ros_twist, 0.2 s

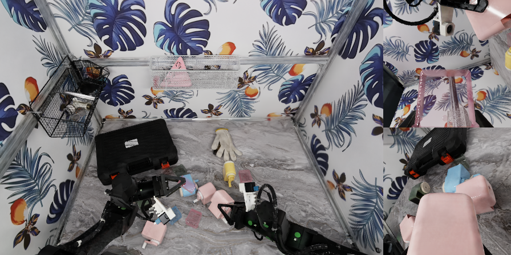R 186 -71 146, 60 70 -39, 38 -68 -63, 54. L 231 84 243, 20 -98 4, 36 4 -93, 54. Camera -96 56 872, 67 -1 -74, -2 -100 0

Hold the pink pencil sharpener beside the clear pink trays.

right_twist: {linear: {x: 0.017, y: 0.017, z: 0.057}, angular: {x: 0.49, y: 0.29, z: 0.33}}
right_gripper: {position: 0.013}
left_twist: {linear: {x: 0.004, y: 0.002, z: -0.007}, angular: {x: 0.01, y: 0.02, z: 0.03}}
left_gripper: {position: 0.013}
